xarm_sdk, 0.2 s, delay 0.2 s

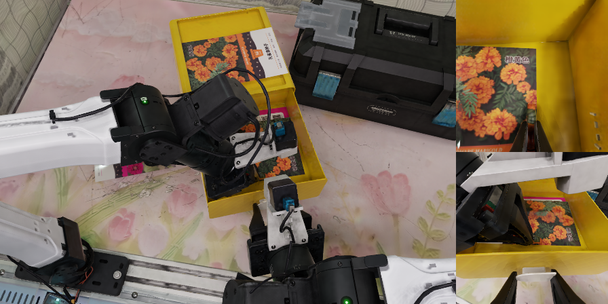R 102 -35 191, 84 32 -43, 36 -93 2, 38. L 161 1 173, 19 -54 -82, -95 -32 -1, 9. Camera -107 0 744, 47 7 -88, 16 -99 1
right.set_servo_cartesian([101.7, -34.8, 190.6, 177.9, -64.3, 23.0])
right.set_gripper_position(346)
left.set_servo_cartesian([161.2, 0.5, 173.3, -179.5, -34.7, -71.7])
left.set_gripper_position(80)

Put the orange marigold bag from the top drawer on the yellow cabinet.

right.set_servo_cartesian([101.8, -33.8, 191.2, 178.1, -64.6, 22.9])
right.set_gripper_position(251)
left.set_servo_cartesian([163.9, 9.8, 268.8, -179.7, -34.8, -68.8])
left.set_gripper_position(41)
